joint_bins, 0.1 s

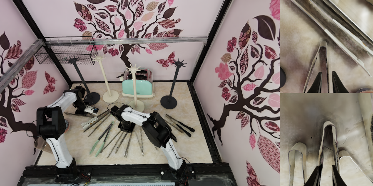R joints 49 123 93 -65 -1 71, 252 -8 30, -4 -5 -100, -36 -93 6, 23. L joints 2 117 90 -63 1 102, 384 313 51, 0 0 -100, -98 18 0, 19. Camera -108 -95 883, 64 0 -77, -2 -100 -2

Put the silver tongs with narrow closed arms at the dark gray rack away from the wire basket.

128 127 126 129 128 125 64 128 128 128 128 128 128 52
